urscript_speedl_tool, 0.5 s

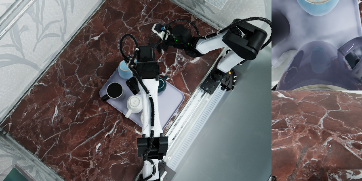R 88 974 485, -75 47 46, 47 -9 88, 94. L 16 881 218, -9 99 8, 80 3 60, 84. Camera 1040, -1 98 20, 100 1 0

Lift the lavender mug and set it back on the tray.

speedl(in_tool([0.000, 0.000, 0.000, 0.00, 0.00, 0.00]), a=5) # right
rq_move(0) # right
speedl(in_tool([0.004, 0.017, 0.147, -0.03, 0.06, 0.00]), a=5) # left
rq_move(69) # left
